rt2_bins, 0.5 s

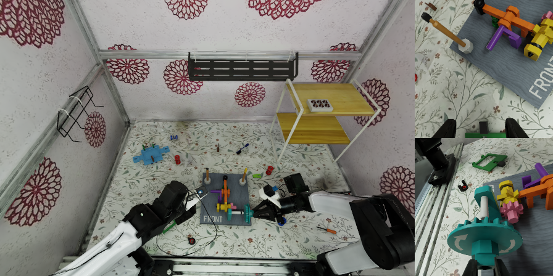R 188 -100 80, -12 92 -37, 94 -1 -34, 18. L 210 154 139, 56 -34 -75, -78 -52 -35, 44. Camera -74 76 833, 65 2 -76, 2 -100 -1

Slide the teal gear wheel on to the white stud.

0 128 128 129 129 128 128 255 128 128 128 128 128 128 137
